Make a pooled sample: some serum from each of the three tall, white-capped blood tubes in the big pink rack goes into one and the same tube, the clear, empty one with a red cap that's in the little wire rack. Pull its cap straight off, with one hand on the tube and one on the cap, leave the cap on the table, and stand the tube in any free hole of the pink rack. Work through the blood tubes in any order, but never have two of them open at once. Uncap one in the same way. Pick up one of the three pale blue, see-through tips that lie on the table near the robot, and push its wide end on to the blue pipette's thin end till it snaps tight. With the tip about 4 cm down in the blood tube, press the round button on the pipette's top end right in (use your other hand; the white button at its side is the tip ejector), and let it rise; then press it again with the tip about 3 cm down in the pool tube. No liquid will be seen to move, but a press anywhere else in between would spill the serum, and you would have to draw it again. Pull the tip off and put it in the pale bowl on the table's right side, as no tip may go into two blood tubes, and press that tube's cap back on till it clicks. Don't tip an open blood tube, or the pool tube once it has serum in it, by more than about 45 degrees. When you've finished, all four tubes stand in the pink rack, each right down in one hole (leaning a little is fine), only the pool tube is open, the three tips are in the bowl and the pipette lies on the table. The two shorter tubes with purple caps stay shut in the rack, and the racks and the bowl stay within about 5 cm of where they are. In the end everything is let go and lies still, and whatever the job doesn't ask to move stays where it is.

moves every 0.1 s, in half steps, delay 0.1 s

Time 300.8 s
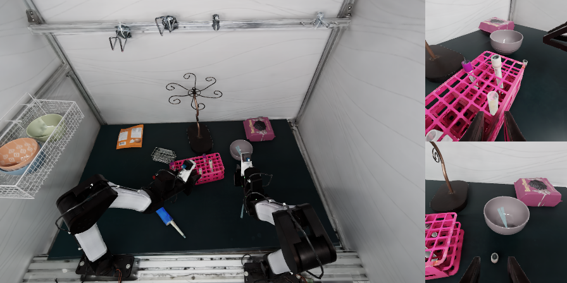C549 R527690381490537592599497512033 L482697375564533569573501432026

L435472452467462496518
L439494451453452499500
L439508451441442500500
L434514454435436501500
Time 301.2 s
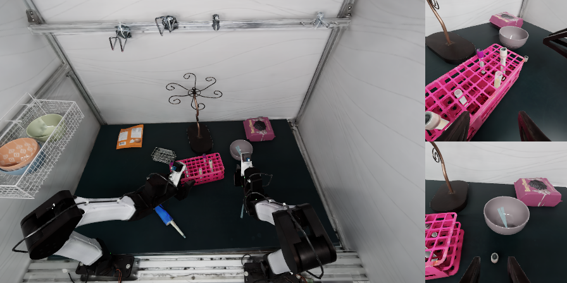C549 R527690381490537592599497512033 L472691366556541572580493441059

L434504458437432500500
L434498456439430500500
L431500453437430500500
L428502447437430500500
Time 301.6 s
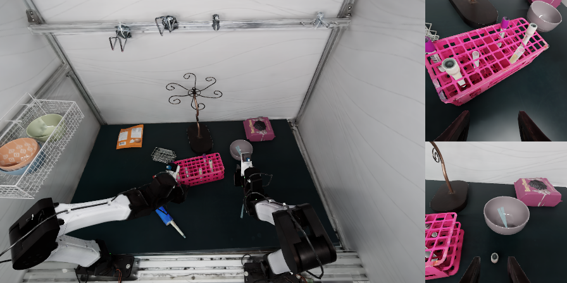C549 R527690381490537592599497512033 L465694357533567567594480474059

L426500446437430502500
L429502441437430502500
L433504438436432505500
L434508436431434504500
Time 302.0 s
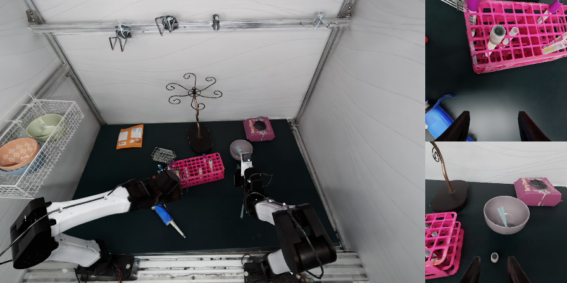C549 R527691381490537592599497512034 L458694351516582554597477506059

L434508436431434504500
L433504438433434503500
L439500439438438504500
L445498442442444504500
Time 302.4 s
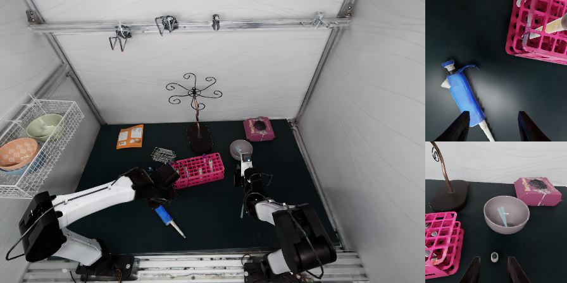C549 R527691381490537592599497512034 L450697343502597526589487544059

L456494452454454503500
L464490460464464503500
L476486470476476503500
L484482479486484501500
